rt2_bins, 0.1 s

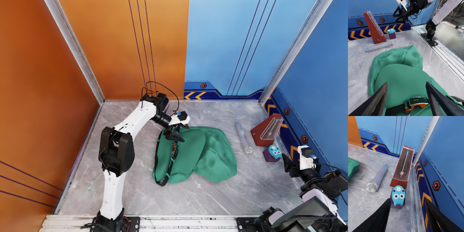R 256 -477 149, 96 -5 -28, 3 -96 27, 69. L 346 11 187, -29 -81 -50, -94 34 1, 75. Camera -60 57 793, 65 1 -76, 0 -100 0

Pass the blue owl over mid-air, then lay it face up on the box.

0 128 128 128 128 128 128 62 128 128 128 128 128 128 47
